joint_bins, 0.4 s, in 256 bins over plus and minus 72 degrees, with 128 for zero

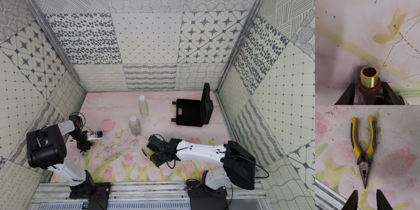R joints 61 80 46 -39 2 30, 141 -54 75, 17 26 -95, 54 -83 -13, 26. L joints 19 98 52 -43 -1 89, 257 398 15, 0 0 -100, -93 -36 0, 40. Camera -129 -58 879, 63 0 -77, -1 -100 -1

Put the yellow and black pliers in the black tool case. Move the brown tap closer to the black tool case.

134 135 131 127 131 129 76 128 128 128 128 128 128 119
